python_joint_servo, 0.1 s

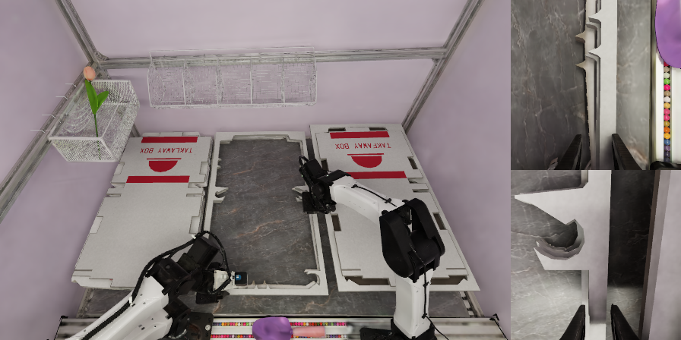R joints 32 118 87 -46 6 24, 385 -92 38, 24 2 -97, 10 -100 0, 24. L joints -32 40 22 -51 18 49, 99 178 47, 10 -43 -89, -99 -10 -7, 30. Camera -93 46 876, 60 8 -79, 9 -100 -3
right.servo_j([0.555, 2.064, 1.523, -0.808, 0.105, 0.427])
right.gripper.move(0.024)
left.servo_j([-0.564, 0.705, 0.378, -0.884, 0.310, 0.855])
left.gripper.move(0.030)

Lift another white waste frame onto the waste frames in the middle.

right.servo_j([0.544, 2.062, 1.521, -0.781, 0.105, 0.427])
right.gripper.move(0.025)
left.servo_j([-0.555, 0.709, 0.378, -0.911, 0.356, 0.857])
